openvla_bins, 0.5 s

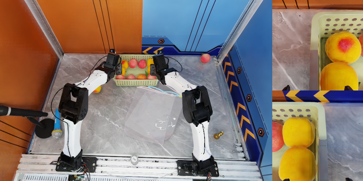R 138 -142 1054, 1 -28 96, 100 0 -2, 60. L -136 -148 1057, 1 -28 96, 100 0 -1, 59. Camera 933, -1 -51 -86

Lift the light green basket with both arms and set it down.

129 129 140 128 129 128 119 128 129 140 128 127 128 113
